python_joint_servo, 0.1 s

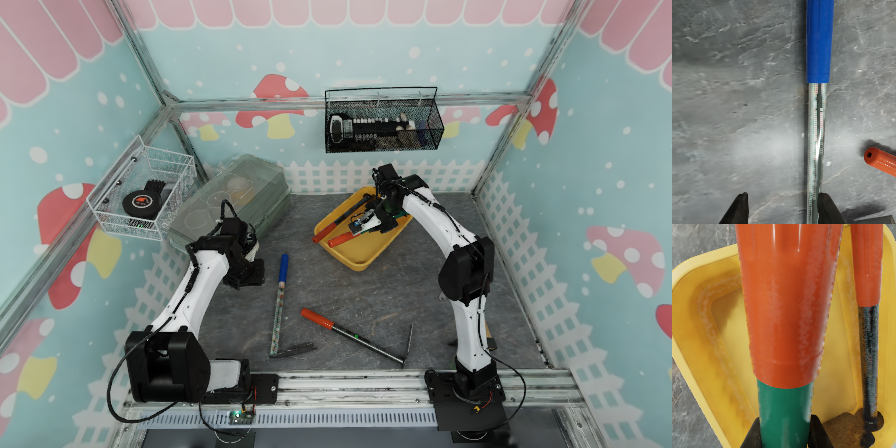R joints 24 125 123 -70 -13 -96, 437 -70 163, 19 32 -93, 82 47 33, 21. L joints -2 77 64 -66 5 -2, 257 281 139, 17 -11 -98, 1 -99 11, 39. Camera -122 42 882, 62 0 -78, -1 -100 0
right.servo_j([0.416, 2.183, 2.147, -1.218, -0.234, -1.681])
right.gripper.move(0.021)
left.servo_j([-0.033, 1.351, 1.113, -1.153, 0.090, -0.038])
left.gripper.move(0.039)

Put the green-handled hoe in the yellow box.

right.servo_j([0.388, 2.276, 2.136, -1.139, -0.335, -1.802])
right.gripper.move(0.000)
left.gripper.move(0.040)
